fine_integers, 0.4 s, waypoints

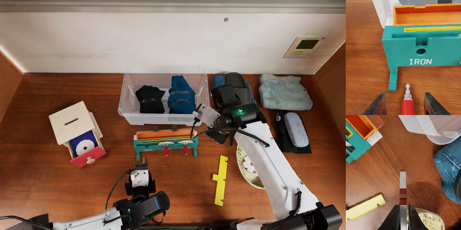R 342 -177 196, 31 -3 -95, 80 -54 27, 6. L 222 100 87, 91 11 -41, 10 -99 -4, 34. Camera 60 -15 820, 47 -1 -88, 0 -100 1
34208,-17717,19585,25844,14104,3891,579,22244,9961,8664,-25633,-971,-16546,3411

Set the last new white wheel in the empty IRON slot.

28143,-31112,16911,25348,7574,1784,0,30015,16788,13878,-26295,-3479,-10945,8189
